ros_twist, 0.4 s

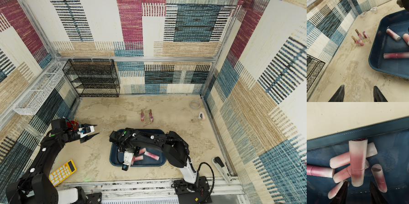R 210 17 79, 11 -5 -99, 37 93 -1, 36. L 325 221 202, 44 -79 -43, -84 -20 -50, 45. Camera -116 -48 911, 65 -10 -75, -14 -99 2

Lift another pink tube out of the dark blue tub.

right_twist: {linear: {x: -0.002, y: 0.001, z: -0.036}, angular: {x: 0.00, y: 0.00, z: 0.00}}
right_gripper: {position: 0.036}
left_twist: {linear: {x: 0.000, y: 0.000, z: 0.000}, angular: {x: 0.00, y: 0.00, z: 0.00}}
left_gripper: {position: 0.044}
